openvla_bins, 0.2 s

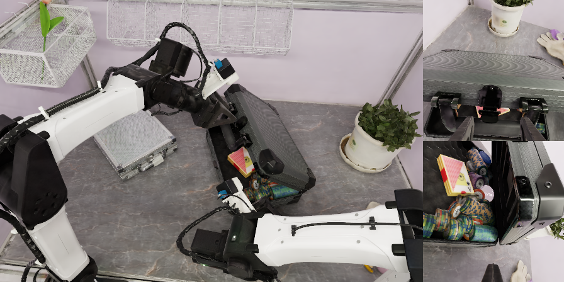R 123 140 625, 34 -41 85, 65 -54 -53, 0. L 38 -69 668, 81 23 54, 27 67 -69, 45. Camera 721, 0 -66 -75

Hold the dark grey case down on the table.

128 128 128 128 128 128 0 113 124 124 118 117 115 127
